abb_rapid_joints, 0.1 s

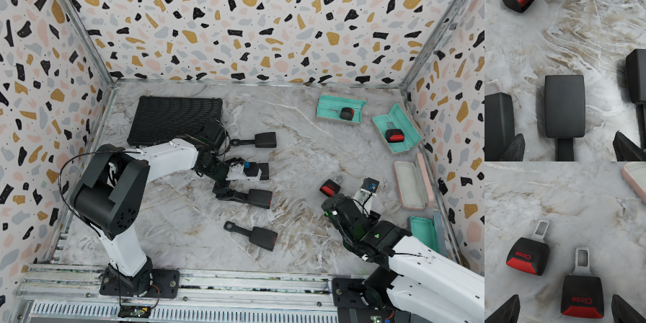R joints 42 52 20 -30 41 54, 217 -258 74, 71 -24 -66, -37 -93 -6, 75. L joints -28 104 60 -31 46 67, 258 35 65, -16 -72 -67, -98 19 3, 74. Camera -94 32 823, 51 2 -86, 5 -100 0
T_ROB_R: MoveAbsJ [42.4,51.7,20.4,-29.7,41.1,54.5], vmax, fine, tool0;
T_ROB_R: g_MoveTo 75.5;
T_ROB_L: MoveAbsJ [-27.6,104.0,60.2,-30.9,46.1,67.0], vmax, fine, tool0;
T_ROB_L: g_MoveTo 74.0;

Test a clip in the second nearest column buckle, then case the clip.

T_ROB_R: MoveAbsJ [46.4,53.6,20.2,-35.4,48.0,62.9], vmax, fine, tool0;
T_ROB_R: g_MoveTo 76.5;
T_ROB_L: g_MoveTo 76.0;
